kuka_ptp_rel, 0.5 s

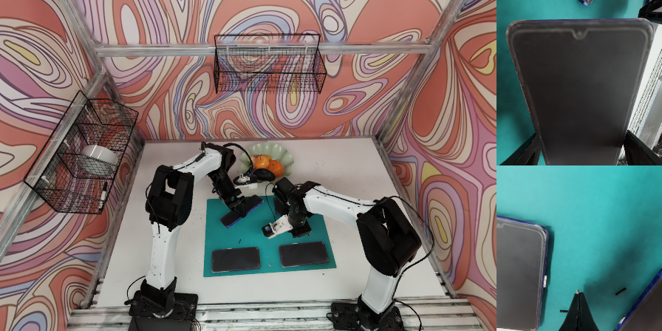R joints 40 106 69 -53 1 -73, 254 -96 40, 1 0 -100, 92 38 1, 1. L joints -19 125 97 -78 33 39, 309 99 71, -39 -44 -81, -68 -45 58, 76. Camera -130 32 888, 62 4 -78, 6 -100 -1

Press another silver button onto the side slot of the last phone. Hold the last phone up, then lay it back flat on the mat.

R: PTP_REL {A1 5.95, A2 -6.46, A3 -3.32, A4 22.80, A5 -1.11, A6 -14.83}
R: GRIP(0.0)
L: PTP_REL {A1 0.90, A2 5.51, A3 -1.59, A4 -1.02, A5 7.83, A6 -2.04}
L: GRIP(58.2)
